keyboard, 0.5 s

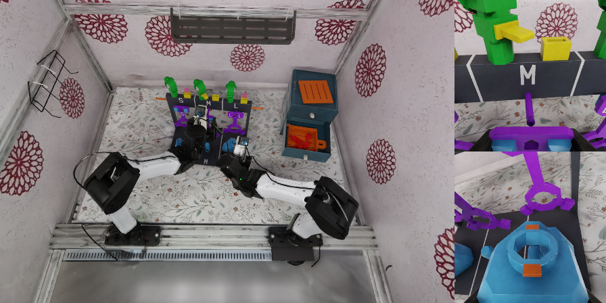R 32 837 441, -13 53 84, 95 30 -4, 74. L -71 775 565, 19 22 96, 98 -1 -19, 64. Camera 972, 1 88 48, 100 -2 0

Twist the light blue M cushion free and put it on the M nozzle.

R> a1 r1 w1 x41 L> d3 f3 w19 x41
